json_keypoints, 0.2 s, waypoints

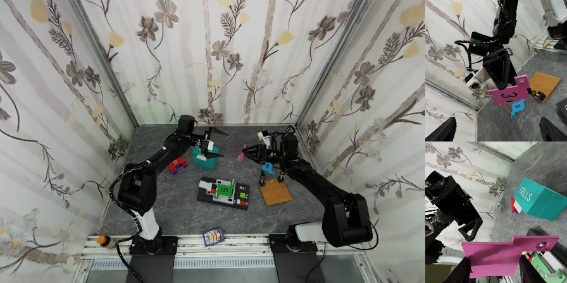R 330 -112 255, 31 93 -21, 28 -30 -91, 53. L 341 -2 302, -19 -98 -10, -68 20 -70, 94. Camera -130 52 908, 63 -1 -78, -2 -100 0
{"right": {"points": [293.2, -223.0, 279.6, 320.0, -100.8, 288.2, 340.2, -122.5, 221.2]}, "left": {"points": [363.6, 115.0, 313.4, 302.4, 9.0, 261.7, 380.1, -13.7, 341.9]}}

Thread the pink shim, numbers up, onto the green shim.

{"right": {"points": [307.7, -209.0, 306.5, 313.7, -85.3, 320.9, 350.3, -99.1, 265.9]}, "left": {"points": [363.0, 115.8, 314.3, 302.3, 9.7, 261.9, 380.2, -13.0, 342.7]}}
